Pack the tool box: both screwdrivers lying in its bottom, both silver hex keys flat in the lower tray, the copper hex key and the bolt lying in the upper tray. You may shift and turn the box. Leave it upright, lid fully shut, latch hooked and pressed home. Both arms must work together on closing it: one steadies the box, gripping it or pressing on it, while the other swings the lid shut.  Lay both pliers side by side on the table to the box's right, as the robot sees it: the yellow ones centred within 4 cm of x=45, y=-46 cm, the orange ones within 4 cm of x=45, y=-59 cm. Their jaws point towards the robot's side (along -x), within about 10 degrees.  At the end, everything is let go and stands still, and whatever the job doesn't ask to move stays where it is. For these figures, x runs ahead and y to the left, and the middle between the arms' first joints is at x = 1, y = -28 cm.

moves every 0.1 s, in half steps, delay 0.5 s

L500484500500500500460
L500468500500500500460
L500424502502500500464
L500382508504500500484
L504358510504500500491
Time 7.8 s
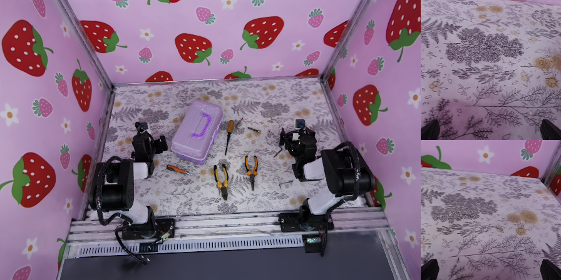C560 R584723394505529596599488499093 L426731387492551585599494513093

L510362504
L531392487488504501500
L551414476480510503500
L592430462472522507500
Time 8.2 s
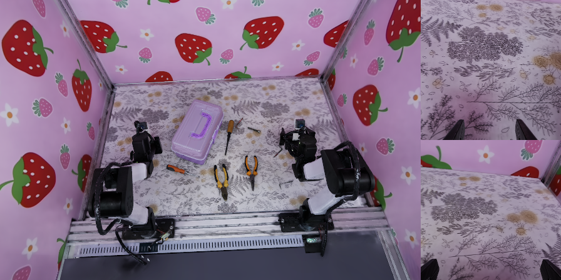C560 R584723394505529596599488499093 L426724386492552585599494513039

L616438453468530509500
L641460444463534512500
L645482438463534516500
L641514438465534522500
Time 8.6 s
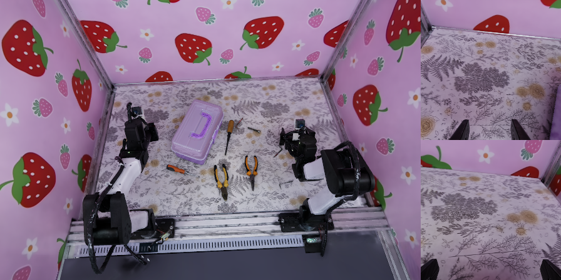C560 R584723394505529596599488499093 L428703388494548588599494510038

L635538442467532527500
L612546453473524527500
L594536464481520523500
L559514481489510516500
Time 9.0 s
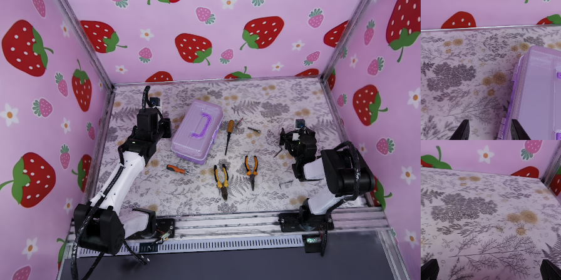C560 R584723394505529596599488499093 L454690382511559580599498487038

L536500492495504512500
L516490499500500506500
L506488502
L500488504
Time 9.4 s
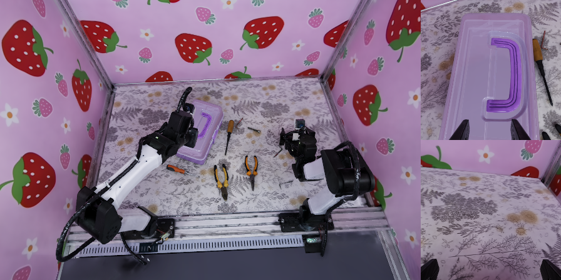C560 R584723394505529596599488499093 L477698373519573565594507466038

L500486504
L500486506
L500486506
L502488506
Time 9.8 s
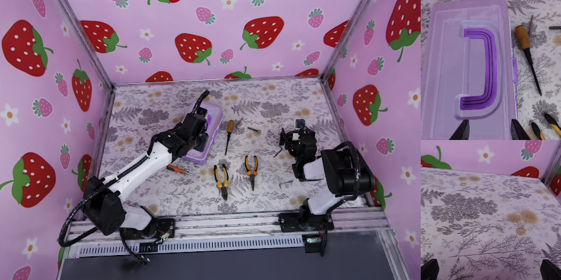C560 R584723394505529596599488499093 L481700371518576562592509462038

L502494502
hold
hold
hold
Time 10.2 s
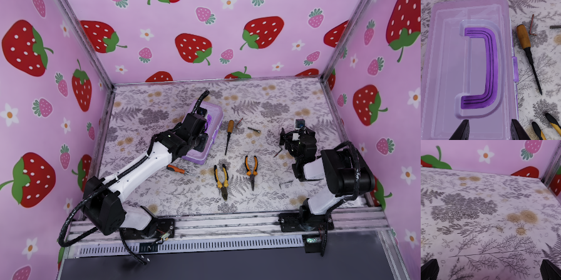C560 R584723394505529596599488499093 L481700372518576562592510462038

hold
hold
hold
L512504511504500500500
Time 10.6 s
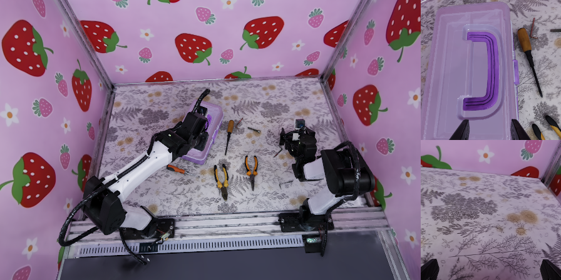C560 R584723394505529596599488499093 L481698372517576563592510463038

L521512519508500502500
L538522536516502503500
L552526550524502501500
L546530550524502501500
L534536542520502501500
L517538529516500501500
L509534520512500501500
L505536514508502500500
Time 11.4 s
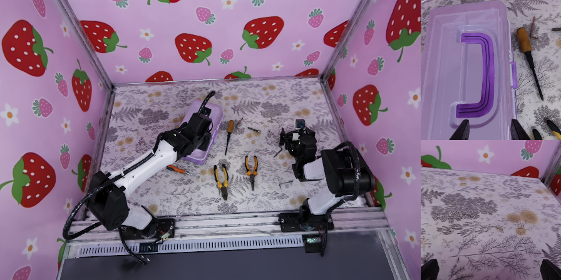C560 R584723394505529596599488499093 L485701374515575565592513463038

L503540512506502500500
L502532508
L498524504
L498512504
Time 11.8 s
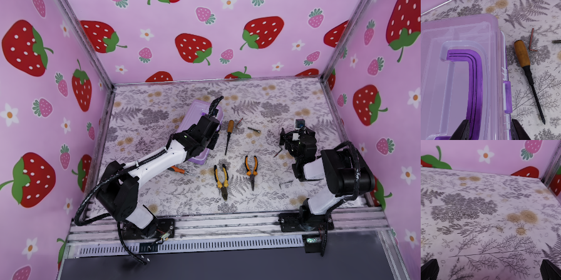C560 R584723394505529596599488499093 L490707380515569570592516464038

L496510502
L494512500
L494512500
L494510500
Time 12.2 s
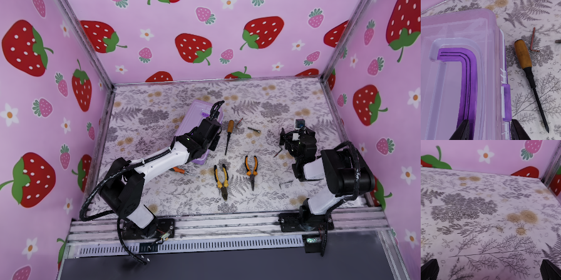C560 R584723394505529596599488499093 L491711381516569571592516464038

L494506500
L494506498
L494508498
L496508496
